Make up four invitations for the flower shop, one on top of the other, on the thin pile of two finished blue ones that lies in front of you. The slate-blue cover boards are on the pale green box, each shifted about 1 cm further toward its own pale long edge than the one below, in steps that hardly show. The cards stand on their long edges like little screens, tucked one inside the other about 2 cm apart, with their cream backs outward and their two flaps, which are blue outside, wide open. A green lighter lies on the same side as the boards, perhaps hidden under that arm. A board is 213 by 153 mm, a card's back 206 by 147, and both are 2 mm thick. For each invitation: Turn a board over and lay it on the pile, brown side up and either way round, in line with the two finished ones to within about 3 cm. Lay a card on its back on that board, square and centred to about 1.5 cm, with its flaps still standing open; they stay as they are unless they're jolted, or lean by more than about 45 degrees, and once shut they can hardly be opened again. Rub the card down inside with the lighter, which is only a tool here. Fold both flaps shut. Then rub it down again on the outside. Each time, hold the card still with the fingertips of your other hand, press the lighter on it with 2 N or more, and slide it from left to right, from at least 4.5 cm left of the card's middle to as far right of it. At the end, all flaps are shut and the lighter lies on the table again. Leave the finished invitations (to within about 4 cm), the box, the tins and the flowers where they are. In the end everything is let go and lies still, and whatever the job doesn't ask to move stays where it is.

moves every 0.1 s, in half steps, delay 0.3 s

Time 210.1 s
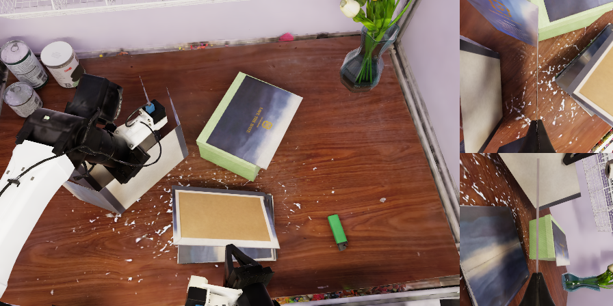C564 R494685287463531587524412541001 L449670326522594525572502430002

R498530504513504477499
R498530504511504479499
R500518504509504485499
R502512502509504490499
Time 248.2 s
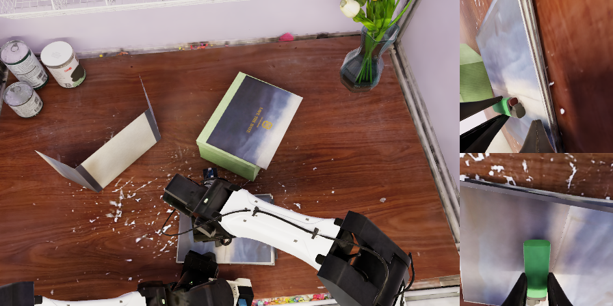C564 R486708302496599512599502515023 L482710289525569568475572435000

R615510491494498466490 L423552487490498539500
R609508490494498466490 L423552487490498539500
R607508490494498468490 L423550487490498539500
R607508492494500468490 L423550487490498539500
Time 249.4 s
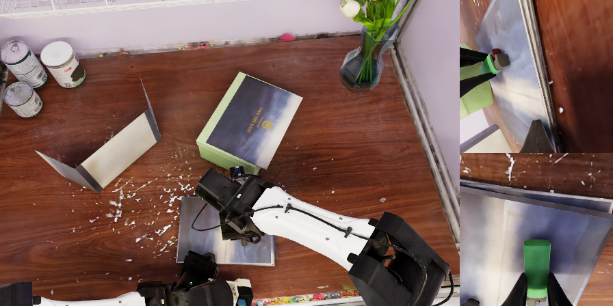C564 R502708303499599511599499515023 L482710288525569567475572435000

R575500490497498476490 L425548488492496540500
R554500493499498480490 L440538492492496532500
R540500496499500486490 L452530495494498526500
R530498498499500488490 L462524498497498520500
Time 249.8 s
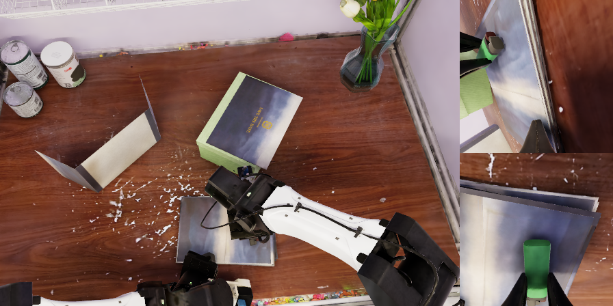C564 R505708303500600510599499515023 L482710288525569568475572435000

R522498499500500492490 L472518498497498516500
R522500499500500492490 L472518498497498516500
R520500501500500492490 L478516501499498512500
R516502501500500494490 L482512503499498510500
R514502501 L486508505500496508500
R510502503 L492506506500496506500
R508502502502500496490 L496502508502498504500
R506504504502500498490 L502498508502498500500
R508504506 L502498508
R508504506 L502498508
R508504506 L500500508
R506506506 L500500508
R506506506 L500500508
R500500500500500500490 L500500500500500500500
R500500500
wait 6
R493498520508502502490 L502500500
R490494537516502505490 L504500498498500498500
R487494549518498503490 L508500500498494496500
R484494561522494503490 L512500503498490496500
R482494567520488503490 L514500507498486496500
R484494571520486503490 L517500509496482496500
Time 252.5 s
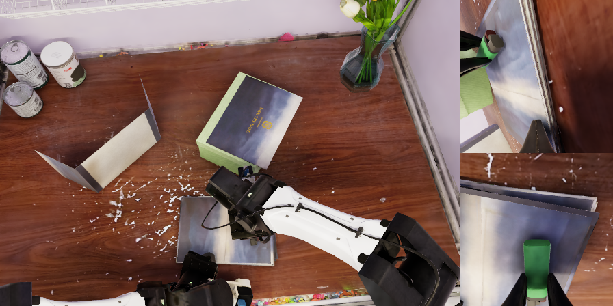C564 R506708303500599510599499516023 L482710288525569568475572435000

R484494571520484503490 L517500509496480496500
R484494571520484505490 L518500507496480496500
R484494561518490505490 L516500505496486494500
R487494553518496505490 L514500501498492494500
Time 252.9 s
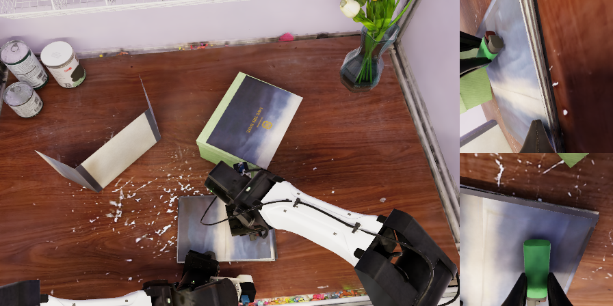C564 R505708306499599511597498523023 L482710289520569569480572434000

R487494549518500505490 L514500501498496494500
R489494547518502505490 L514500499
R492496538514502505490 L512500501
R492496530510502503490 L510500503500498498500
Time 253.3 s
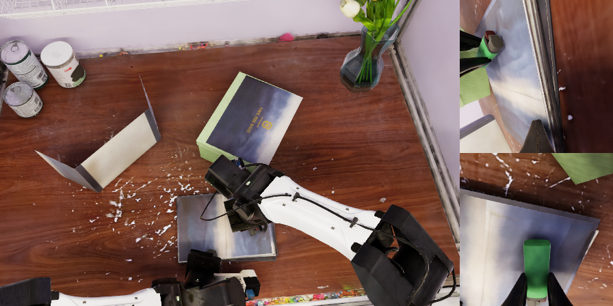C564 R504708308498599511596498529023 L483710290516570570485572432000

R495498524508500502490 L508500502
R495498518506500502490 L506500502500500500500
R495498512504500502490 L506500504
R498500506500500502490 L504500504502498500500
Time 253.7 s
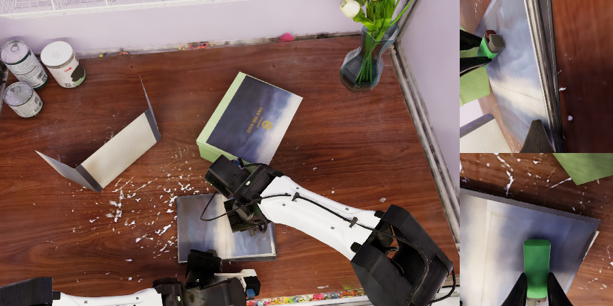C564 R504708308498599511595498530023 L483710290515570570486572432000

R498500500498500502490 L502500504
L502498504
L502500504
L502500504
L502498504
L502498504
L502498504
L504498506
L504498506
L504498504
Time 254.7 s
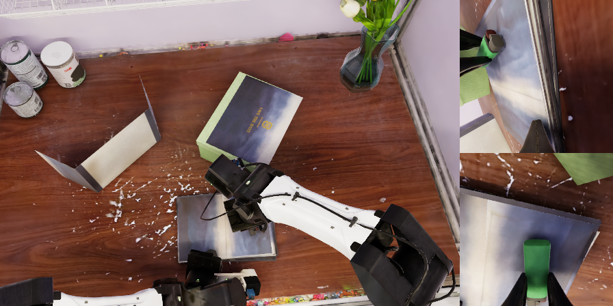C564 R504709308498599510595499530023 L483710290515570570486572432000

L504498504
R498490500 L519476515508496492518
R496478498502500502490 L537454524517494481518
R498456494 L525434516515498483515
R501436490 L512424501509502485500
R523424487 L498400498507502482500
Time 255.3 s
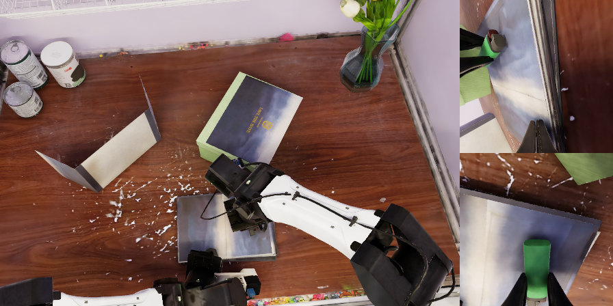C564 R504709308498599510595499530023 L483709291515568572487573433010

R545416489502502504490 L488384503505498480500
R563412488504502506490 L479380509503494480500
R557430487 L487404513503494484500
R567452482498500502490 L478414525499486484500
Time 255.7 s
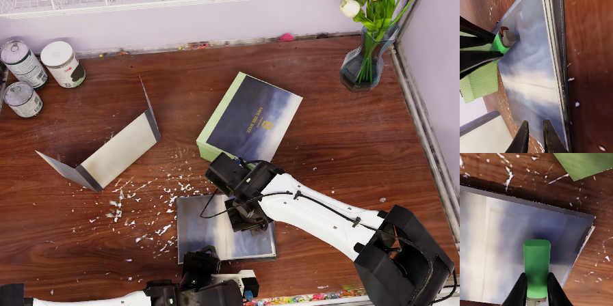C564 R505705308499600509595498530023 L482703289518568571487573433018

R575466480 L470420536495478482500
R590468477496500502490 L463410546493474478500
R595470482 L465402546494472472500
R589474481 L465404544494474472500
